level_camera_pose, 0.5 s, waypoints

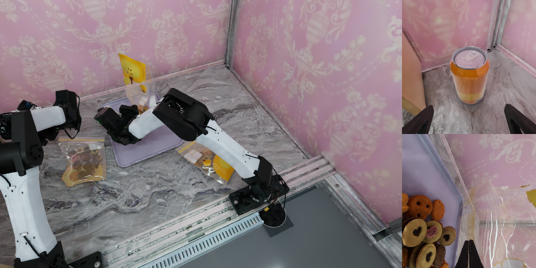R -277 629 647, 4 21 98, 20 -96 20, 2. L -623 622 522, -94 34 1, 2 2 100, 85. Camera 712, 0 78 63, 100 1 0
R431657412504521598520404520002 L344655380406534501502502600085

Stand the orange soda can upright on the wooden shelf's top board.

R431654411509527596522406525000 L344656381406535501502502600086
